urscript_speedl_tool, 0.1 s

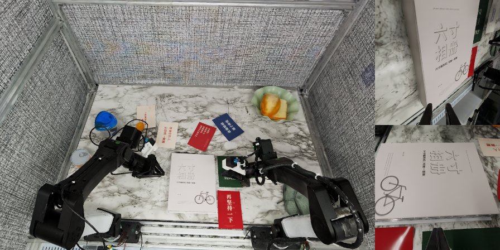R 148 856 339, -82 56 7, 7 -1 100, 0. L -105 817 328, 66 75 -6, 75 -66 -5, 14. Camera 933, 0 83 56, 100 0 0

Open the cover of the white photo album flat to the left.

speedl(in_tool([-0.047, -0.003, 0.028, -0.02, -0.01, 0.05]), a=5) # right
rq_move(255) # right
speedl(in_tool([0.000, -0.022, 0.069, 0.00, 0.00, 0.00]), a=5) # left
rq_move(217) # left
